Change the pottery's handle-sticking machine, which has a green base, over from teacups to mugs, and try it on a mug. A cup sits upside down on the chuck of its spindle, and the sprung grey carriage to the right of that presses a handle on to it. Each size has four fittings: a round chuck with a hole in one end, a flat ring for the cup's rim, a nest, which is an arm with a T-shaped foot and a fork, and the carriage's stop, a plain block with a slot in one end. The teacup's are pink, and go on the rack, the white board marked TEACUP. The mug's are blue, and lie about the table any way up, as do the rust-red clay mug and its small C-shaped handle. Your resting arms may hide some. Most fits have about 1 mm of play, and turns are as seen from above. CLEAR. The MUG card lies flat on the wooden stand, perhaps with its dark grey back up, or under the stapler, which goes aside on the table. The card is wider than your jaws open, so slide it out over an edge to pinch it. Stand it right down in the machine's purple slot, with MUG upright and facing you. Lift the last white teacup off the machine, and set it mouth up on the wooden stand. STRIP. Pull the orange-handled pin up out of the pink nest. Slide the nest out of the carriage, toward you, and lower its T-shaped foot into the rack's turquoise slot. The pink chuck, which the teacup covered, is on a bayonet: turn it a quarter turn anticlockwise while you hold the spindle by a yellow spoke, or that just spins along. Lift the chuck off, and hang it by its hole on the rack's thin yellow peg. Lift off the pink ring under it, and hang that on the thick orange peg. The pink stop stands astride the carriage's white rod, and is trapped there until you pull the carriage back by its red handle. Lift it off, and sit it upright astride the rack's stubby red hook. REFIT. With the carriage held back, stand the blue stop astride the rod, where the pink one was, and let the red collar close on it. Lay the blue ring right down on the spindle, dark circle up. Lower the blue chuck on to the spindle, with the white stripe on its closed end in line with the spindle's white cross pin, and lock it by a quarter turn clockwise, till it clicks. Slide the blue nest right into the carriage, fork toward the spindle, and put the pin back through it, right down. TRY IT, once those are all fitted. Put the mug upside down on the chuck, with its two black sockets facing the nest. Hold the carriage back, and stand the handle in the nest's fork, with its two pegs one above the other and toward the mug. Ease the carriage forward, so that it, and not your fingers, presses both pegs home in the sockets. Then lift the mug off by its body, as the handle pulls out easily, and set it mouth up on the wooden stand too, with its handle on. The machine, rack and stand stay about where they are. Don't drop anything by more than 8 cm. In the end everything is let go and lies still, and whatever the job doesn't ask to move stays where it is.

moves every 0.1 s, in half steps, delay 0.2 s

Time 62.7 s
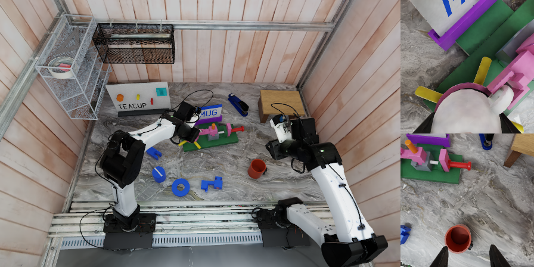C557 R577682354481581556594500533044 L502718392526587541584501446061

L500498500500500500506
hold
hold
R475492502487506523505 L496488493497500502500
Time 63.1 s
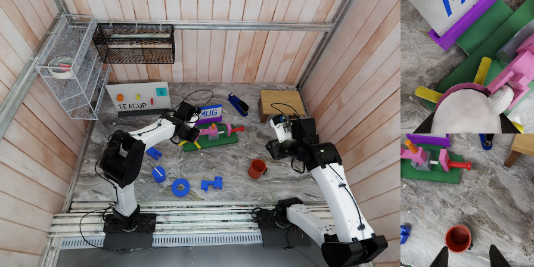C557 R577682354481581556594500533044 L502718392526587541584501446061

R447482504473512546505 L491476487493500504500
R418460518459518565513 L492460488493500504500
R400444530448524577510 L493444490
R387434543437526582517 L497432495499498498500
R378432547427528586512 L502420503504498495500
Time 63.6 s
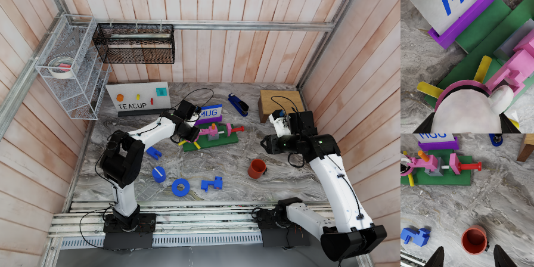C557 R570678359467583546594525523058 L502716391525589538584500446061

R373432547419528584518 L520388530520490480500
R372438546411528583512 L534358552535484465500
R378448544403528578514 L545358557545474444500
R382454542397526573509 L549364556552466430500
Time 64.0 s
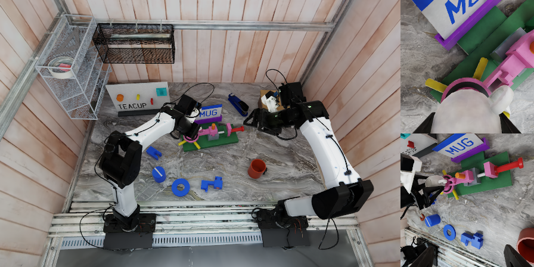C557 R553669372441577525578562494081 L503707393526588541586499449061

R389462542395522566505 L549382542554464414500
R394468543396518561500 L548396529551466407500
R408482539403514552500 L550388522551470395500
R419490537410510542500 L550366522554474386500
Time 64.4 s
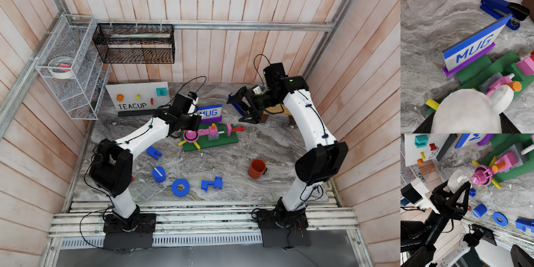C557 R538665383423563506555572459089 L506697397538571559591484461061

R437494525428504533500 L548338514556480377500
R452496517444502525500 L542318506555486373500
R470494498463500517500 L536316496552494375500
R481490489474498512500 L529320486550500379500
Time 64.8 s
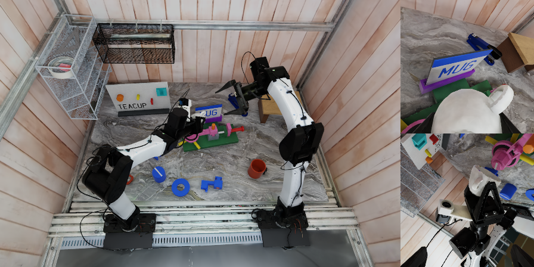C557 R527666393412547491539560431089 L510692397552542575582451471061

R487488484484498508500 L522348483543506395500
R488490486488496508500 L518382481534510410500
R490494488490496507500 L512416482525510433500
R490494488490496507500 L509436485521510448500
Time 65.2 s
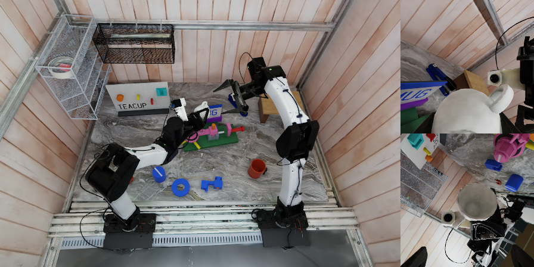C557 R526666394410543489536555425089 L513676396560501580551422464061

R492496491492496505500 L503444486519506464500
R494498494493498504500 L501452487517504475500
R496502498 L498458487515504483500
R500504500 L498462487514502488500
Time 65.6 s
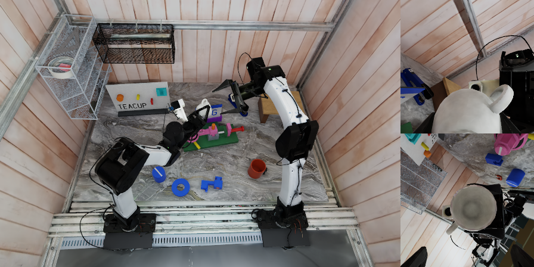C557 R525664393410540486536554424089 L514672396560486579533415459061

R500506500 L498470489512502492500
R500506500 L498474489512502492500
R500506500 L499476491510502493500
R500506500 L500480493508502495500
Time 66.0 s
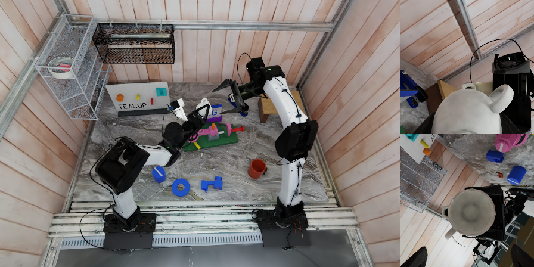C557 R524664393409539486535554423089 L514670396560482578529414457061

L501488494505502497500
L502494496
hold
L502504499
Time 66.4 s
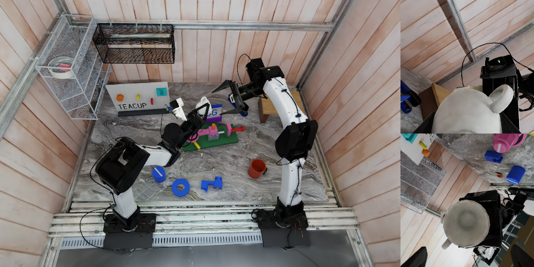C557 R524665392409539485535552423089 L514667395560477577527415454061

L501504502
L501504502
L501504502
L501504502
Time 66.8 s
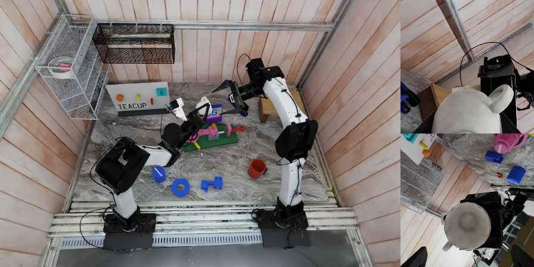C557 R524665393409539485535553423089 L514667394560476576526416453061

L501504502
hold
hold
L501504502
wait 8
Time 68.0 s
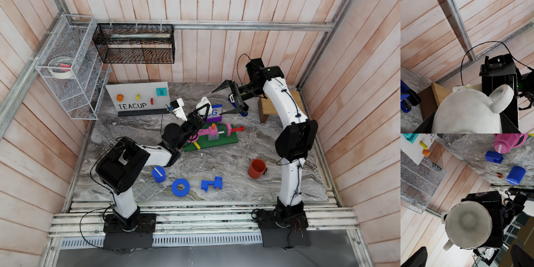C557 R524665393409539485535553423089 L514667394560477577527415454061

R489504498501500497500
R476508497
R461514495
R458510494506502498500
R468498499509504499500
R474488505513504501500
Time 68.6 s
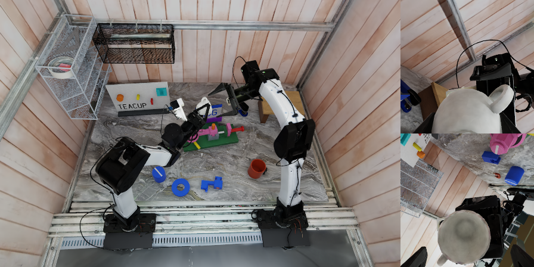C557 R520669391410540483537549422089 L514667394560477577527415454061

R479482509513504501500
R483488507511504502500
R483490504508504502500
R485490503507502503500
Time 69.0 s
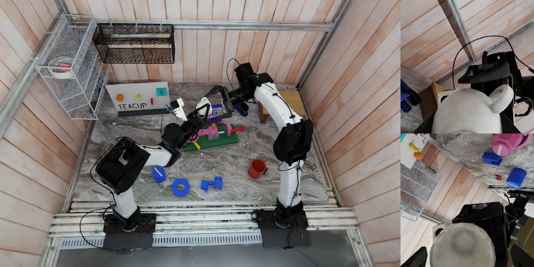C557 R515671391410541484537550422089 L514667394560477577527415454061

R486486504508502502500
R488484503508502502500
R488488503508502502500
R492488503508502502500
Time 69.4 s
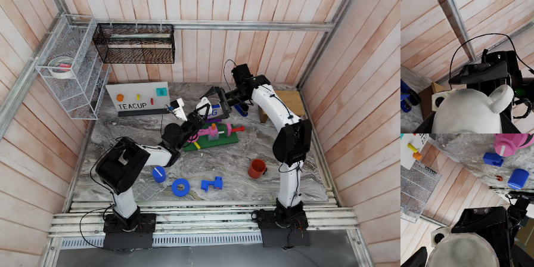C557 R512672391410541484537550422089 L514667394560477577527415454061

R497486502508502502500
R502480503508502502500
R502480503508502502500
R503478501508502502500
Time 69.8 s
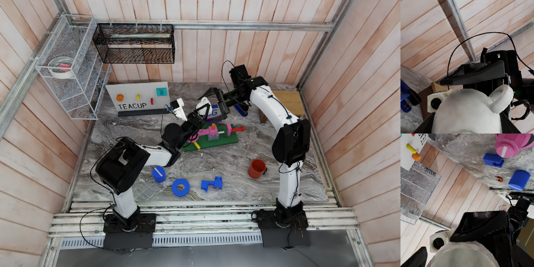C557 R511674391410541484537550422089 L514667394560477577527415454061

R503478501508502502500
R503480501507502503500
R501488502
hold
